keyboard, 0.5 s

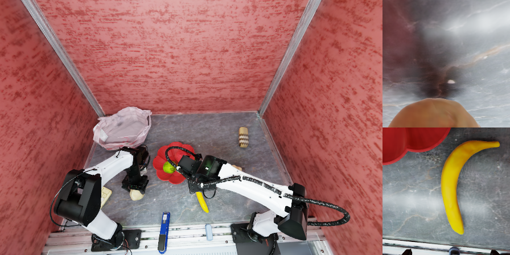R 43 690 230, -2 99 17, 99 0 16, 57. L -266 812 240, -5 94 -34, 99 0 -16, 63. Camera 865, 0 78 62, 100 0 0

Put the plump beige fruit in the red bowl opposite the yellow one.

R> x1 L> d48 r60 w103 i5 q24 l1 x40
